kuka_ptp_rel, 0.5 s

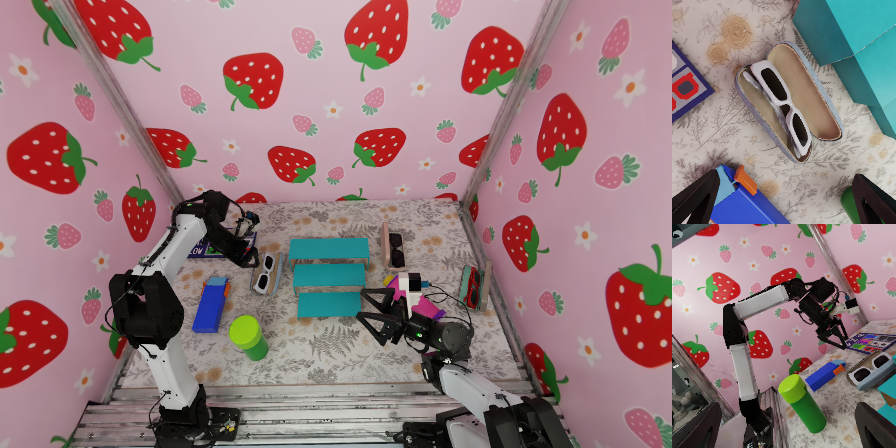R joints 17 70 14 79 -56 54, 218 -96 275, 26 94 24, 84 -9 -54, 96. L joints 0 113 104 -71 15 30, 411 265 150, 15 -26 -95, -53 -84 15, 96. Camera -77 -64 900, 64 6 -76, 7 -100 -2

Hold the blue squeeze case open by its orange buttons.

L: PTP_REL {A1 8.12, A2 0.32, A3 -7.73, A4 1.89, A5 -10.63, A6 -13.95}
L: GRIP(96.0)
